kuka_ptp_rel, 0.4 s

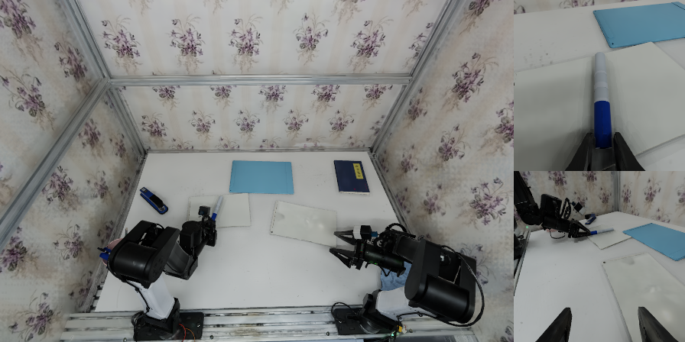R joints -28 84 27 -48 -81 -98, 210 -226 112, 43 89 -14, 89 -44 -9, 60. L joints -15 101 13 59 0 0, 340 208 22, 85 -24 -46, -27 -96 0, 17. Camera -129 56 882, 65 -3 -76, -3 -100 2

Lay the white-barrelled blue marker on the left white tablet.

R: GRIP(60.5)
L: PTP_REL {A1 -0.06, A2 -0.03, A3 0.05, A4 -0.19, A5 -0.29, A6 0.14}
L: GRIP(30.9)
